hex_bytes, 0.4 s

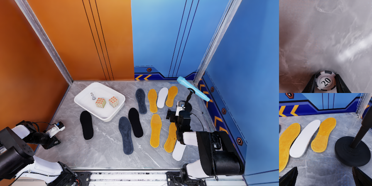R 249 708 442, 8 41 91, 100 1 -9, 92. L -532 774 263, 14 97 21, 82 1 -57, 37. Camera 788, 0 76 65, 100 1 0

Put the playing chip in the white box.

8008008008008008000008397AA6C98567D67F3FFF
